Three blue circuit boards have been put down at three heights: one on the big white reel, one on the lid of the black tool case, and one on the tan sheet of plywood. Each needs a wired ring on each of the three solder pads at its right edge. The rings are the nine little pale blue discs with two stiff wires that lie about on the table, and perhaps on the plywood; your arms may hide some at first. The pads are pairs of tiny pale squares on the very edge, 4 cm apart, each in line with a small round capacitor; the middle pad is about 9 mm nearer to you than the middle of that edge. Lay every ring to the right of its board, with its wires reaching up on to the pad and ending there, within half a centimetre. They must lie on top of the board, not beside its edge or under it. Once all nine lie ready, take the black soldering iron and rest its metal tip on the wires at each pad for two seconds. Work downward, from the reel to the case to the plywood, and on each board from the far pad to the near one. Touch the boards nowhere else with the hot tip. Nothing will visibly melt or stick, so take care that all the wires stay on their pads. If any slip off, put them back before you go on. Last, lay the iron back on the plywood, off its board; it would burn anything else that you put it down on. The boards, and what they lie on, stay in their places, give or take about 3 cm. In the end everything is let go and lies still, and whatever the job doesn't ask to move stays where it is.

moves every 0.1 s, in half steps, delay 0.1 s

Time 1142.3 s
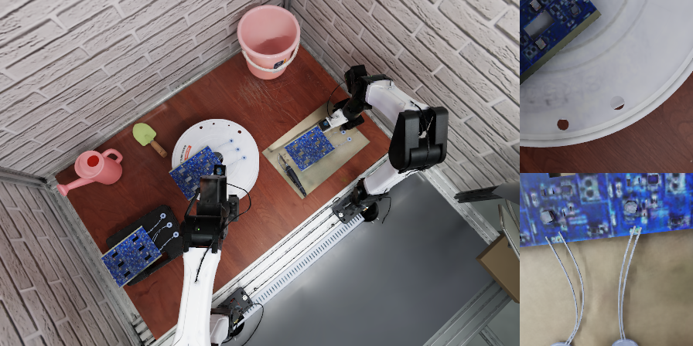C577 R574718346495600498452499588036 L472687272504595531600497496040

R500496496
hold
hold
hold
hold
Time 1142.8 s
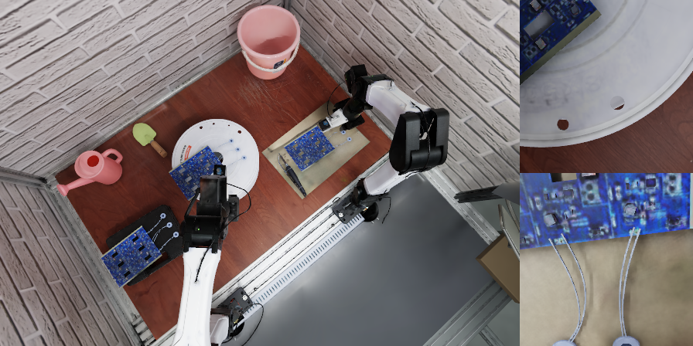C577 R574717345495600498453499588036 L472687272504595531600497496040

R483498485504516502513
R468496468508530503513
R453492459512542505507
R450488468517548507500
R448490476519554509500
